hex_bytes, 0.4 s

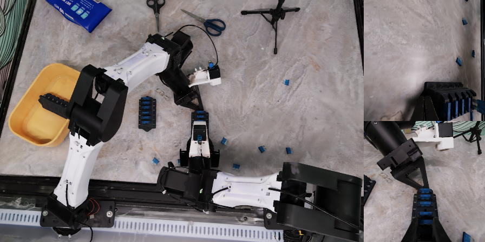R 27 784 216, 4 39 92, 100 -2 -3, 17. L 29 826 308, 56 70 -44, 8 -58 -81, 0. Camera 845, -3 95 31, 100 3 0

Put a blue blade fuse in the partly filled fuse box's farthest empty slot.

7C180081C8087DF7E3F95804805806800800800FF1
